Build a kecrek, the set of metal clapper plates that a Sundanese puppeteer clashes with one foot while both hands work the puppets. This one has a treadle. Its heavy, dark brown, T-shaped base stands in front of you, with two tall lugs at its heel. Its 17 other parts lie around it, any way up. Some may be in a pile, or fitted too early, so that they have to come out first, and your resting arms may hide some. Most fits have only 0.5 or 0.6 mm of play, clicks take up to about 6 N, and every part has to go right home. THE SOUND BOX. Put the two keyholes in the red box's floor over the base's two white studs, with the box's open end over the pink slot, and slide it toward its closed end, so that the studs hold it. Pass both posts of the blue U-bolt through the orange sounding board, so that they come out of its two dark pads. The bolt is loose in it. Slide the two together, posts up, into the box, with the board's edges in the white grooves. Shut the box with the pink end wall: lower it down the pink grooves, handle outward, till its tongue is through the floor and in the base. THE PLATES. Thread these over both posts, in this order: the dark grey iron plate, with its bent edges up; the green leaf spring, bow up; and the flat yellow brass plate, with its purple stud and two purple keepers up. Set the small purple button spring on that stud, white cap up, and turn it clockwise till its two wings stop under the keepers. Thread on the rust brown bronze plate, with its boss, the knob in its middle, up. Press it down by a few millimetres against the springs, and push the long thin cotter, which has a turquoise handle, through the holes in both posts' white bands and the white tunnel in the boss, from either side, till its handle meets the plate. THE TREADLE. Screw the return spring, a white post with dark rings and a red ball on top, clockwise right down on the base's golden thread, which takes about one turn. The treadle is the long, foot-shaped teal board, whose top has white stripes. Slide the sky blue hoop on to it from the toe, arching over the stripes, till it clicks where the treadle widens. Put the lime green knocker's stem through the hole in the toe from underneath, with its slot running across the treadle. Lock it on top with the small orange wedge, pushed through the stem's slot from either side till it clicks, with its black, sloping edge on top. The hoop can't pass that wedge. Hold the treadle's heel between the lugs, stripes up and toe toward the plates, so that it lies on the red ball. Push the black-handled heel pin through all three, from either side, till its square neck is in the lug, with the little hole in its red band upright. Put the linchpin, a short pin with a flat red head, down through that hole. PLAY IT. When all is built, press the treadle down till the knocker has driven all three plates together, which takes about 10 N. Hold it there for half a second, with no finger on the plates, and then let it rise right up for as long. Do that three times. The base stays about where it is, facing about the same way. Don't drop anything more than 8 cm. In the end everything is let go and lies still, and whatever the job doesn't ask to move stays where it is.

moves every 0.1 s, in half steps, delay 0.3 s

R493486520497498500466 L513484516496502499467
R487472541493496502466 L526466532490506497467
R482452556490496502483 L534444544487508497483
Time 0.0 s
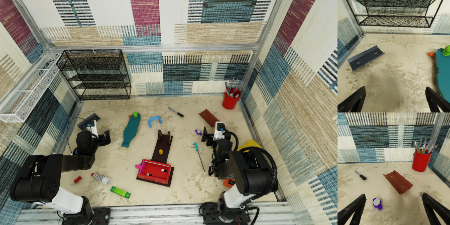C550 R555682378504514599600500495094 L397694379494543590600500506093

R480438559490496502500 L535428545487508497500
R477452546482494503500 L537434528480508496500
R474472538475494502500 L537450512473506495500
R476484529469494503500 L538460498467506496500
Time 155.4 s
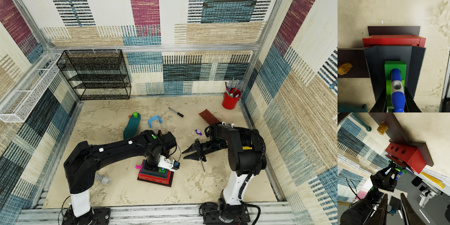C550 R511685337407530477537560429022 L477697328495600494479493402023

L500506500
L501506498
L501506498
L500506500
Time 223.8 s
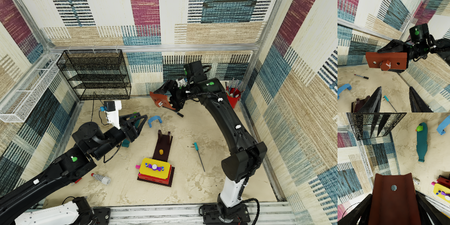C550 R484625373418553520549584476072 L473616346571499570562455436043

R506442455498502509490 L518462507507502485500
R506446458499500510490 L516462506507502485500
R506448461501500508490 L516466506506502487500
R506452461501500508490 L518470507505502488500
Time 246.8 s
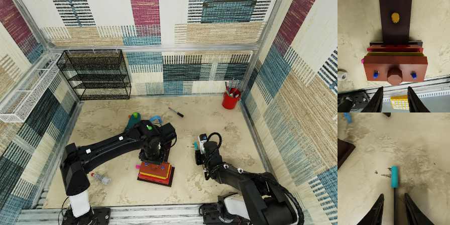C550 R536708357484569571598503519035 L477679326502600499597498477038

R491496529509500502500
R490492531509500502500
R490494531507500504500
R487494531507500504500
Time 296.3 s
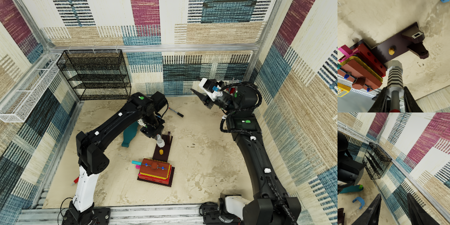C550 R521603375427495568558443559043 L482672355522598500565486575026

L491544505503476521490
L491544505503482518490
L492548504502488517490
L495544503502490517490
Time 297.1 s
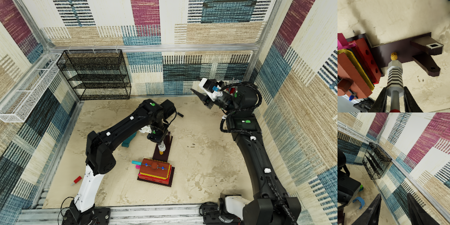C550 R521603375427495568558443559043 L485682354509600502544495589026

L493532502501496514490
L490532502500496516490
L489530501500498516490
L489530501500498516490
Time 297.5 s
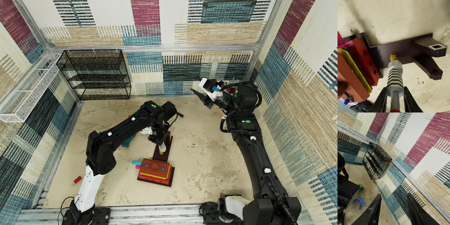C550 R521603375427495568558443559043 L486684354508600502543494590026

L490528499500498516490
L491524498500498513490
L491514498501498508490
L493504499
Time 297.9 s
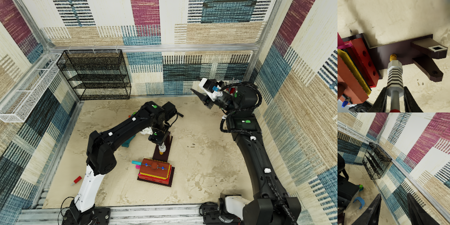C550 R521603375427495568558443559043 L485686355507600502542495591026

L494500498
L497498497
L497498497
L498498496
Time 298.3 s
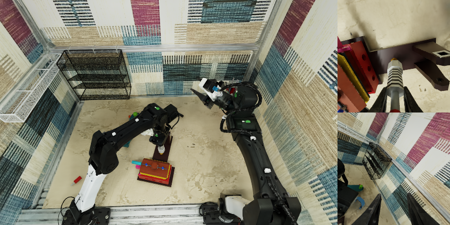C550 R521603375427495568558443559043 L485688355502600503542496591026

L500496497
L501492498
L502492501
L502492501
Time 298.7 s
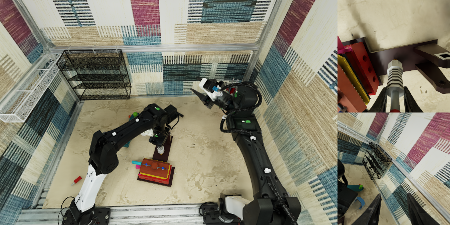C550 R521603375427495568558443559043 L484689354501600502542497591026

L503492500
L503492500500502497508
L504492498
L504498498
L506504499
L504510501
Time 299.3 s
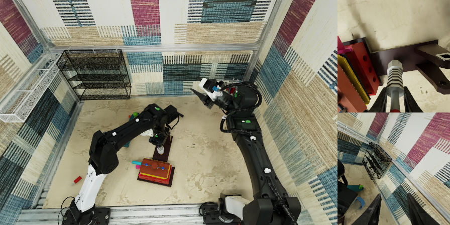C550 R521603375427495568558443559043 L484689354501600502542498591026

L504514501
L504520501
L504526501
L506528502
L506530502
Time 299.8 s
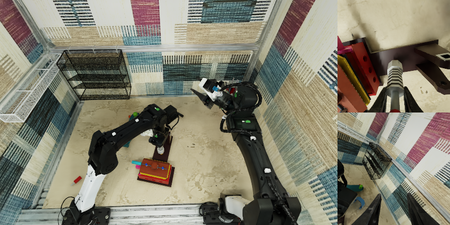C550 R521603375427495568558443559043 L484689354501600503542497591026

L506530502500546500500
L506530502502590501500
L506530502500628503500
L504530501499646504500
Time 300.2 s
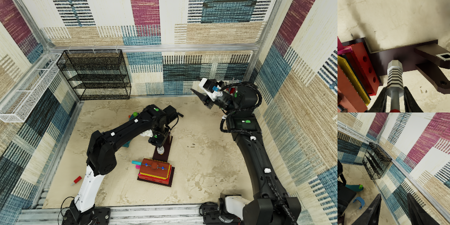C550 R521603375427495568558443559043 L484689354502600503543496590026

L504530498501658506500
L503530500501662506500
L503530500501666506500
L503528503501666506500
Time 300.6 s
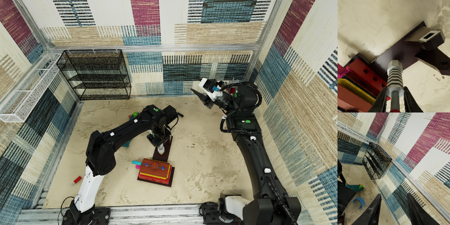C550 R521603375427495568558443559043 L484689354505600503583494555026

L503526503502666504500
L503526503502666504500
L505530504500622503500
L505532504499578502500
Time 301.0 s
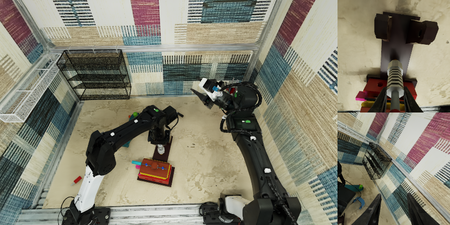C550 R521603375427495568558443559043 L483690354505600501599495491026

L505532504499586502500
L505530504500612503500
L506526502500638503500
L505524504500652503500
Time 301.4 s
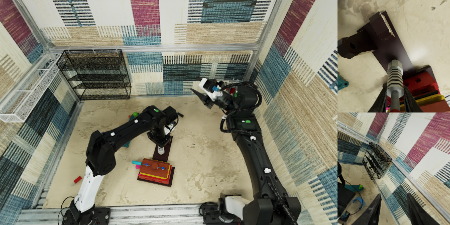C550 R521603375427495568558443559043 L483690355504600498575496434026

L505524504500660503500
L505524504500664503500
L505524504502666504500
L505524504502666504500
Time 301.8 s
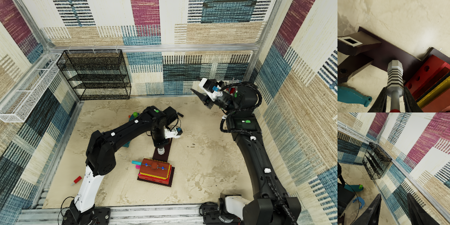C550 R521603375427495568558443559043 L483691355502600497520497402026

L505524504502666504500
L505524504502666504500
L505524504500622503500
L505524504499578502500
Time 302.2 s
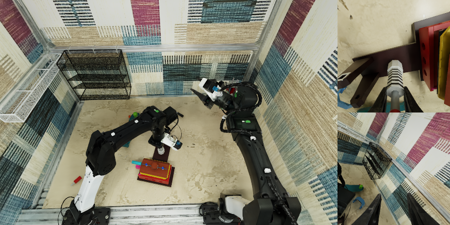C550 R521603375427495568558443559043 L483691356500600498455498411026

L503524503497542503500
L503524503496522502500
L503524503496514502500
L503524503496508502500
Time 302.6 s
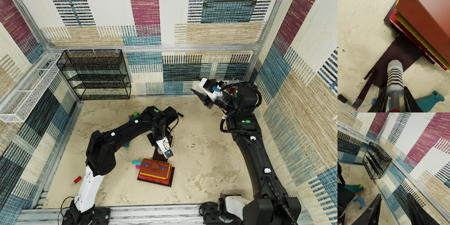C550 R521603375427495568558443559043 L484691356498600499410498456026

L504522501496506502500
L504516501
L504514501
L504514501
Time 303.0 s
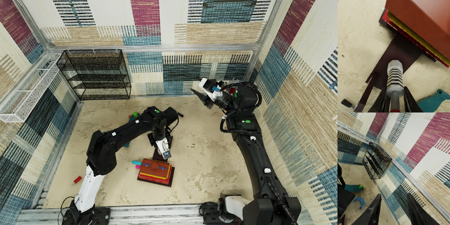C550 R521603375427495568558443559043 L484692356497600499407497463026

L503514500
L504512498
L504512498
L503512500
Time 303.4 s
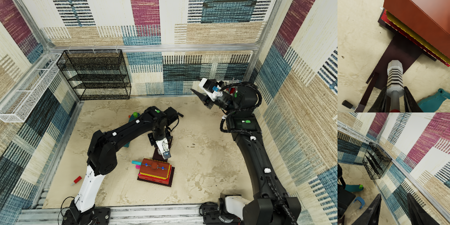C550 R521603375427495568558443559043 L484692356497600499406497465026

L503512500
L503512500
L503512500
L503512500
L503512500498498499514
L504512498498498499513
L503508497498498499507
L503486497
L501476498
